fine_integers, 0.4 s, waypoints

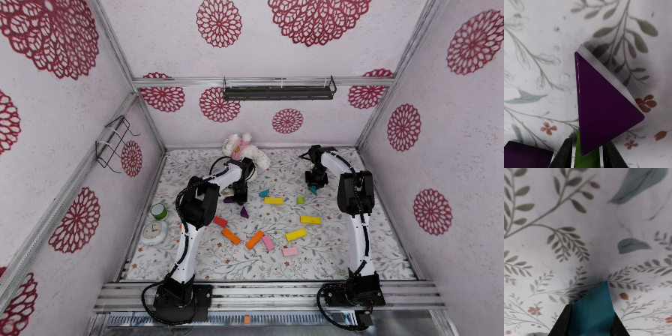R 464 -247 19, -1 0 -100, -12 -99 0, 29. L 395 111 15, -1 -1 -100, 100 -1 -1, 29. Camera -128 52 887, 64 0 -77, -1 -100 -1
46402,-24650,1866,31345,-1857,-90,2851,39493,11079,1501,-22328,-22095,165,2948

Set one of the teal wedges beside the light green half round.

46527,-24644,6983,31427,-1868,426,1792,39611,11126,6734,-22345,-22164,129,3044
